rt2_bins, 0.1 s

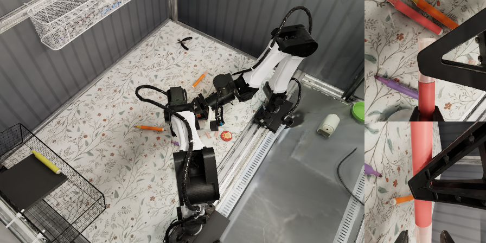R 236 0 121, 51 79 -34, 25 24 94, 30. L 203 48 122, 7 -40 -91, -68 -69 25, 14. Camera -95 497 998, 32 -44 -84, -81 -59 0

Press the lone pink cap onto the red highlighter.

0 122 121 128 119 138 131 172 132 134 127 130 128 145 255
